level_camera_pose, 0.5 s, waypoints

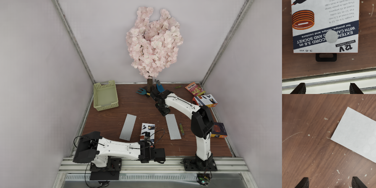R 157 779 468, 18 96 21, 52 9 -85, 59. L 19 802 187, 6 94 34, 99 -1 -14, 59. Camera 887, -2 77 64, 100 2 0
R539695367518596521552509415059 L505701297506594534599499486059

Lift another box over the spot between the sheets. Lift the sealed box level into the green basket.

R559692379532593520541505409060 L505702298503592540599502488060
